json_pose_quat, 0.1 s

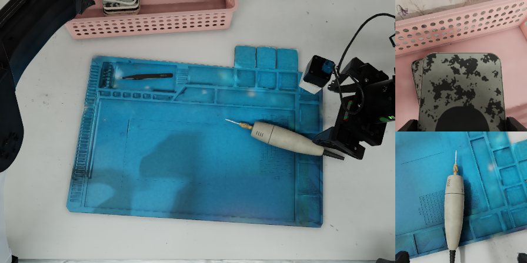R 267 -213 143, 16 49 -86, 94 -35 -2, 86. L 567 121 129, 67 -14 -73, -20 -98 1, 70. Camera -5 -6 859, 32 0 -95, 0 -100 0
{"right": {"position": [0.267, -0.213, 0.143], "rotation": [0.160, -0.794, -0.547, -0.214], "gripper": 0.086}, "left": {"position": [0.567, 0.121, 0.129], "rotation": [0.042, 0.925, -0.092, 0.367], "gripper": 0.070}}

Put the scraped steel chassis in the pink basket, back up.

{"right": {"gripper": 0.087}, "left": {"position": [0.606, 0.134, 0.148], "rotation": [0.030, 0.917, -0.008, 0.397], "gripper": 0.029}}
